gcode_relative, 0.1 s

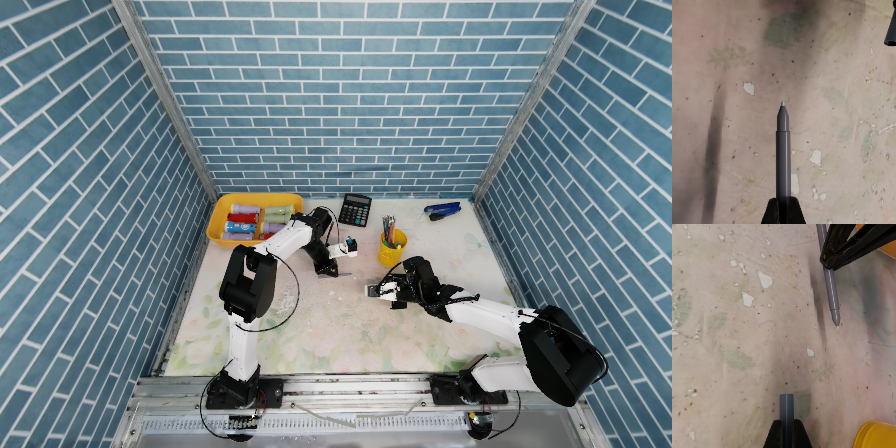R 269 -77 80, 41 63 -66, 87 -4 50, 6. L 328 57 78, -16 -45 -88, -95 -18 26, 6. Camera -126 64 883, 64 -1 -77, -2 -100 0

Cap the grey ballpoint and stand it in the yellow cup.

T1 G91 G1 X-5.3 Y3.9 Z2.1 A0.3 B-3.4 C0.5 S0.0
T2 G91 G1 X-6.3 Y-0.4 Z5.7 A-1.0 B0.4 C-0.7 S0.0
